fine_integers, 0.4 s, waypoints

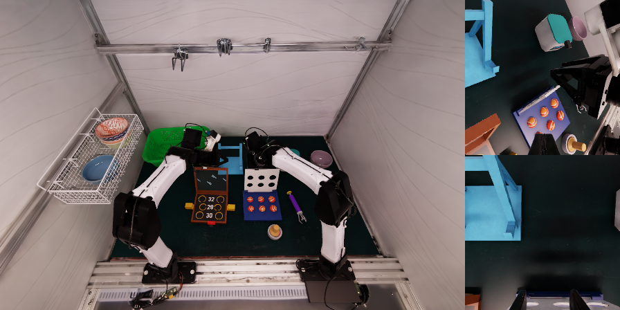R 414 -58 172, 51 0 -86, 0 -100 -1, 37. L 381 86 242, 32 -75 -57, -43 -66 62, 0. Camera -129 57 874, 65 0 -76, -1 -100 -1
41426,-5849,17220,-30253,87,-8276,3686,38063,8589,24201,22243,-3382,6193,0

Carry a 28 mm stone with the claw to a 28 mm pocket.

39819,-6073,20870,-30224,156,-8328,3840,38039,8580,24206,22246,-3390,6206,0
